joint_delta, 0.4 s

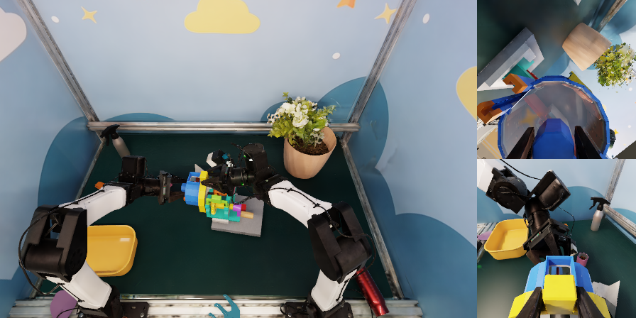R joints 30 100 67 9 -50 -19, 352 36 226, 15 95 -26, 99 -15 1, 37. L joints -6 97 55 -4 62 -88, 363 116 152, 22 -91 -35, 69 -11 72, 41. Camera -117 -63 898, 63 0 -77, 0 -100 0

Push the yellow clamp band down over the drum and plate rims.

R500499508493501496499 L500500500500500500501
